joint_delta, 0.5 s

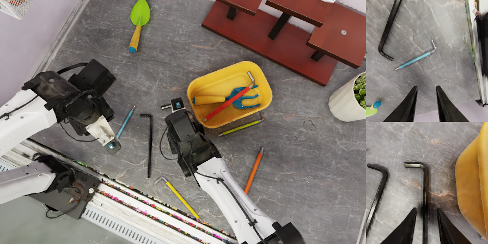R joints 54 112 67 -18 6 11, 275 46 22, 34 31 -89, 66 -75 -1, 40. L joints -13 74 49 -65 -1 105, 191 263 91, -1 1 -100, -88 48 1, 38. Camera 161 -3 752, 19 8 -98, 42 -91 1

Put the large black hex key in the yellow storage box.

R504519502513505505501 L500500500500500500501
